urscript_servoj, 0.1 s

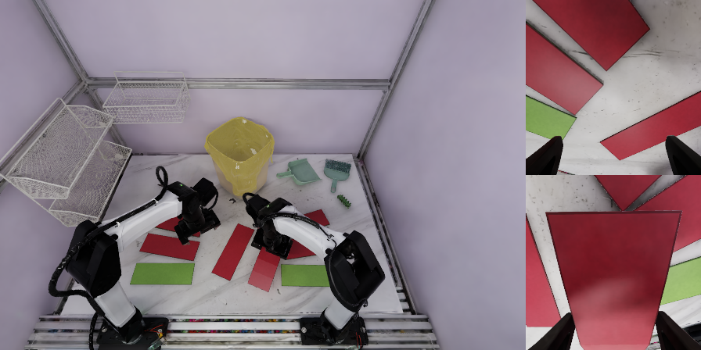R joints 39 95 69 -65 -1 61, 223 -119 85, -2 0 -100, -38 -92 1, 73. L joints -32 102 80 -67 0 -65, 279 126 94, 2 -1 -100, 53 -85 2, 89. Camera -109 -81 905, 63 -1 -78, 0 -100 1
servoj([0.6744, 1.6633, 1.2114, -1.1365, -0.0173, 1.0633]) # right
rq_move(55) # right
servoj([-0.5627, 1.7807, 1.3918, -1.1632, -0.0052, -1.1394]) # left
rq_move(12) # left

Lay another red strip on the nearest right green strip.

servoj([0.6154, 1.5566, 1.1109, -1.1359, -0.0150, 1.2763]) # right
rq_move(69) # right
servoj([-0.6318, 1.8654, 1.4685, -1.1913, -0.0114, -1.0347]) # left
rq_move(10) # left
